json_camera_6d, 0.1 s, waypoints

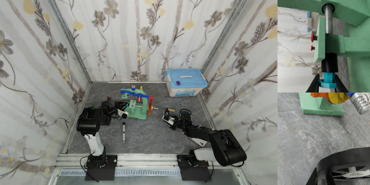R 218 224 914, -62 -4 78, 40 -88 27, 13. L -105 99 936, 81 -34 48, -4 78 62, 24. Camera 897, 0 -63 -78
{"right": {"position": [0.218, 0.224, 0.914], "rotation": [-0.676, -0.477, -0.561, 0.398, -0.878, 0.266], "gripper": 0.013}, "left": {"position": [-0.105, 0.099, 0.936], "rotation": [0.591, 0.521, -0.616, -0.039, 0.781, 0.623], "gripper": 0.024}}

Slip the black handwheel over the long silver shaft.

{"right": {"position": [0.212, 0.191, 0.906], "rotation": [-0.615, -0.216, -0.758, 0.253, -0.965, 0.071], "gripper": 0.000}, "left": {"position": [-0.103, 0.100, 0.935], "rotation": [0.572, 0.527, -0.628, -0.040, 0.783, 0.621], "gripper": 0.011}}
